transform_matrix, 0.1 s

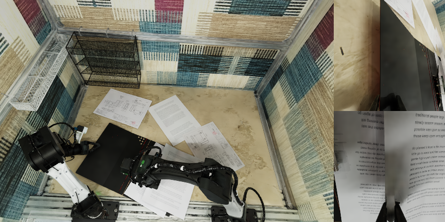R 123 74 59, 10 -2 -100, -33 -94 -2, 8. L 298 374 24, 45 -75 -49, -26 -63 73, 18. Camera -110 11 967, 57 0 -82, 4 -100 3
right matrix: 0.939 -0.332 0.095 0.123 -0.332 -0.943 -0.016 0.074 0.095 -0.016 -0.995 0.059; gripper: 0.008
left matrix: 0.854 -0.257 0.451 0.298 0.204 -0.633 -0.747 0.374 0.478 0.730 -0.488 0.024; gripper: 0.018

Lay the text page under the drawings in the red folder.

right matrix: 0.934 -0.347 0.085 0.124 -0.344 -0.938 -0.050 0.093 0.097 0.017 -0.995 0.045; gripper: 0.000
left matrix: 0.854 -0.258 0.452 0.298 0.205 -0.632 -0.748 0.374 0.478 0.731 -0.487 0.024; gripper: 0.014
